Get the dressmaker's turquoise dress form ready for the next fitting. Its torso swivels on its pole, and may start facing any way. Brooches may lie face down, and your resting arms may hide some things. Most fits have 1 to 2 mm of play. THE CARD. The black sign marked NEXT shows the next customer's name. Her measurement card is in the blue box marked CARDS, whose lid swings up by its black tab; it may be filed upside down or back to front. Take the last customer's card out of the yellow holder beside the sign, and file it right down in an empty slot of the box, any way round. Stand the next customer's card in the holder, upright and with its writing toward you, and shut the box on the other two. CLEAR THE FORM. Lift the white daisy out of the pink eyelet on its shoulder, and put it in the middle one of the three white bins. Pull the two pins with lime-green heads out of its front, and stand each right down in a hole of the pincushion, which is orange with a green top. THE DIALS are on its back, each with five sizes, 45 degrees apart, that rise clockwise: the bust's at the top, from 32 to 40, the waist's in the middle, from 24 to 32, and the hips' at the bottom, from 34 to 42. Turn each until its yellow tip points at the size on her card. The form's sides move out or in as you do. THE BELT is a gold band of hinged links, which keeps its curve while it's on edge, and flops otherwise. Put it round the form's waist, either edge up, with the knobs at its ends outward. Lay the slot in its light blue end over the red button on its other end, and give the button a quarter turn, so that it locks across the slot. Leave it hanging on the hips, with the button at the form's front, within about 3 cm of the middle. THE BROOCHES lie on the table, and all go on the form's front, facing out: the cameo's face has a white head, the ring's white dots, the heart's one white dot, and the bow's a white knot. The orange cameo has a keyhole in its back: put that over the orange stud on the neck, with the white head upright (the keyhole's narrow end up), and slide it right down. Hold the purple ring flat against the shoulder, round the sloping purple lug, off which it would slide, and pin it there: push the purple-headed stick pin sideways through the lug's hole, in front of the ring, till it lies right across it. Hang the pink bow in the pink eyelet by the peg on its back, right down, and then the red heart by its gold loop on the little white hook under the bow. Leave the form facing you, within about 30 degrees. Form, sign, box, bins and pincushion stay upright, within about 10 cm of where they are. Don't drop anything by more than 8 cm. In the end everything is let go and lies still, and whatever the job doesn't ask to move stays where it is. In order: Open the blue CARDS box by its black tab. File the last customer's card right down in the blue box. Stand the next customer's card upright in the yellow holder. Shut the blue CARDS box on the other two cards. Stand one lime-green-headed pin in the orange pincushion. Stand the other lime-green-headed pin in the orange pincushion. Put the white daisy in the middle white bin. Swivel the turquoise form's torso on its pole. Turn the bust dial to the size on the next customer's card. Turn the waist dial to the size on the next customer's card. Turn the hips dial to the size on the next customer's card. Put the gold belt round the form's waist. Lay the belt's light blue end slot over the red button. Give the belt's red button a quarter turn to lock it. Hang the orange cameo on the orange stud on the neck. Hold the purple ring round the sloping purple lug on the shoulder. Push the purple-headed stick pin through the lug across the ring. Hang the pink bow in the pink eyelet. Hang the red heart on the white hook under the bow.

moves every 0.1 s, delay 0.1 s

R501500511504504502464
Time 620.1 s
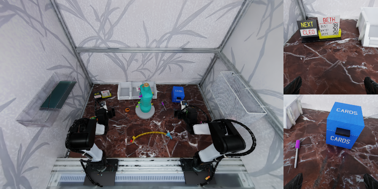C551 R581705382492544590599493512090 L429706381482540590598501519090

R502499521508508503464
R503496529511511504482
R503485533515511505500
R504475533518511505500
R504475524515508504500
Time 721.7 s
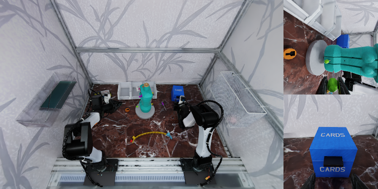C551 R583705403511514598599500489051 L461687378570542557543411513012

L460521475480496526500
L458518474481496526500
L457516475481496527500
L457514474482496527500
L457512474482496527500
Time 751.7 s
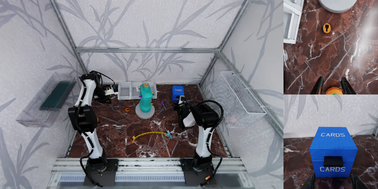C551 R583705403511514598599500489051 L446677378543590506527493404024

L542470517511504469500
L541469517512504469500
L541469518512504468500
L539471517511503468500
L539472516511503468500
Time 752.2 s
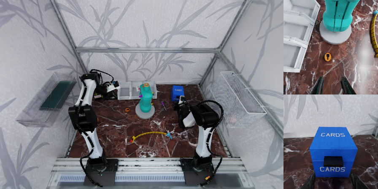C551 R583705403511514598599500489051 L459670383570570513523494403024

L537471515511503468500
L535467515512503468500
L533463514514503468500
L531459512515503468500
L532456510516503470500
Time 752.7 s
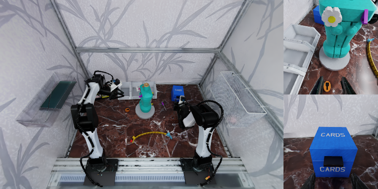C551 R583705403511514598599500489051 L471670387589542515521489403024

L531451509517503473500
L527449509518503477500
L522453508517504484500
L517458507516503489500
L515463504514503493500
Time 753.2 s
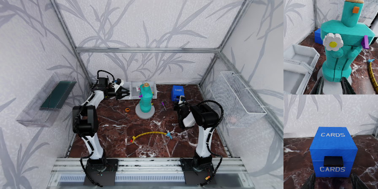C551 R583705403511514598599500489051 L480665391596520518520490403024

L513469500512503496500
L512471499511503497500
L510473499511502498500
L510475499510502498500
L508478498510501498500
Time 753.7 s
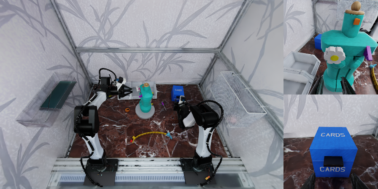C551 R583705403511514598599500489051 L485663392597517517518492402024

L506480498509501499500
L503480498509501499500
L501478499510500499500
L501478499510500499500
L501479498510500500500
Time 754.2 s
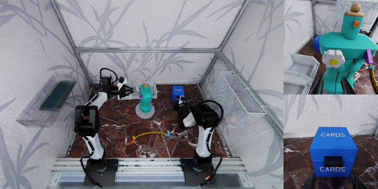C551 R583705403511514598599500489051 L486663392597515517518492402024

L501481498508501500500
L501485498506501500500
L500491500505500500500
L500494501504500500500
L500496501
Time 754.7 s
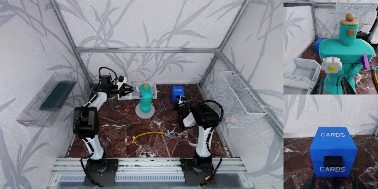C551 R583705403511514598599500489051 L486658392597514517518498402024

L500497500
hold
hold
L500499500500500500537
L500500500500500500537
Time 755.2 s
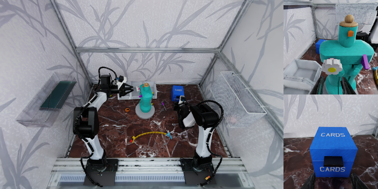C551 R583705403511514598599500489051 L486658392597514518518500402041

L500500500500500500519
hold
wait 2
L505501501
L511501503
L514502503
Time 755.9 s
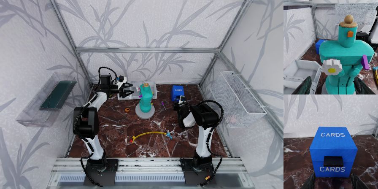C551 R583705403511514598599500489051 L487657392598514517517501401060

L513504505
L510506506498497500500
L505508506497497500500
L505510506496497500500
L505513505495497500500
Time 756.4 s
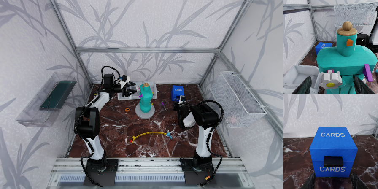C551 R583705403511514598599500489051 L492655392598513517517505402060

L507514505495497500500
L507516504495498501500
L504517504494498501500
L501517504494498501500
L500517504494498500500
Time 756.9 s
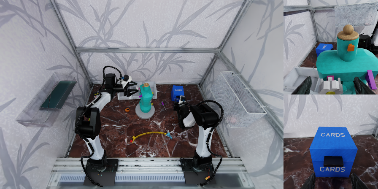C551 R583705403511514598599500489051 L494655393598513518517506402060

L499517504494498500500
L499517503494498500500
L499518503493498501500
L499516503494499501500
L500513503495499500500
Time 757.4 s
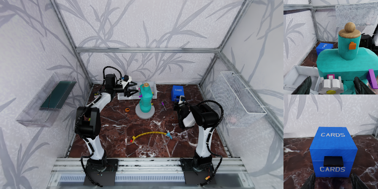C551 R583705403511514598599500489051 L494656393597513519519504402060

L500512502495500500500
L500509502497500500500
L500503501
hold
hold
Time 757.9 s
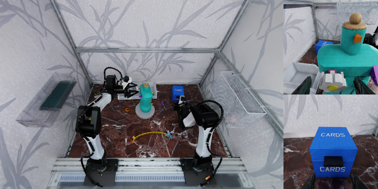C551 R583705403511514598599500489051 L494659393597514519519500402060

hold
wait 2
L500499500500500500466
L500499500500500500466
L500498500500500500483
L500499500500500500491
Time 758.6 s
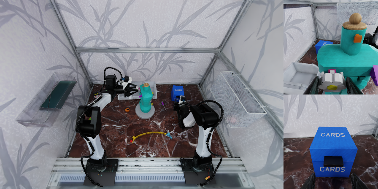C551 R583705403511514598599500489051 L494659393597514519519500402037

L500499500500500500491
L500499500500500500491
L500494499
L500490499
L500486500
L500483499
L500479499
L500477499
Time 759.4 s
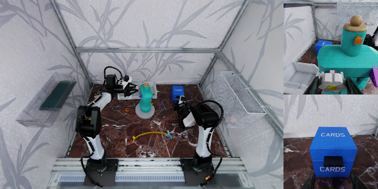C551 R583705403511514598599500489051 L494659394597515518519498402037

L500475499503500500490
L500473499504500500490
L500475499505500500490
L500478499506500500490
L500479499507500499490
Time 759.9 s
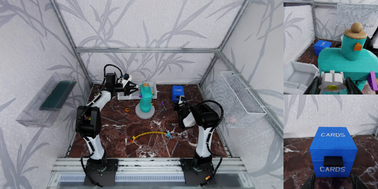C551 R583705403511514598599500489051 L494656394597516518519494402037

L500480498507500499490
L500480498507500499490
L500480499507500499490
L500481499507500499490
L500484498505500500490
L500492498
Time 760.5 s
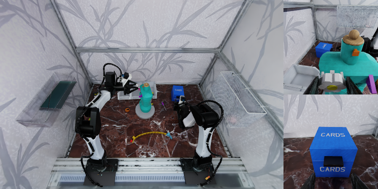C551 R583705403511514598599500489051 L494651394597514519519500402037

hold
L500506500
L500507500
L500507500
L500506501
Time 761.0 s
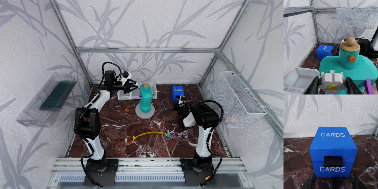C551 R583705403511514598599500489051 L494650393597514519519501402037

L500505501
L500504501
L500504501
L500503501
L500503501
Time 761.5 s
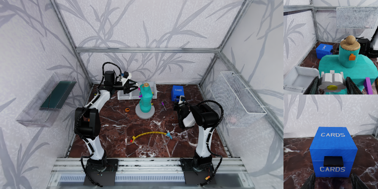C551 R583705403511514598599500489051 L494650393597514519519501402037

L500503501
L500503501
L500503501
L500503501
L500503501
L500503501
L491514507497493503490
L483526512494487506490
L483526510493487506490
L480530514492485508490
L478531518491482510490
L482526515493485508490
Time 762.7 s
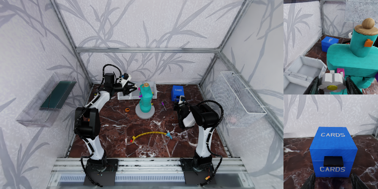C551 R583705403511514598599500489051 L490659398592523531533496406037

L484531518492485509490
L486537522491484510490
L488534521491486509490
L490535524491485509490
L491532528492484509490
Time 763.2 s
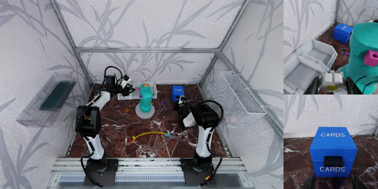C551 R583705403511514598599500489051 L486672404582538543549491413037

L493523527494485508490
L495524529494484508490
L496525531493482509490
L496519527494484507490
L499521528492482508490
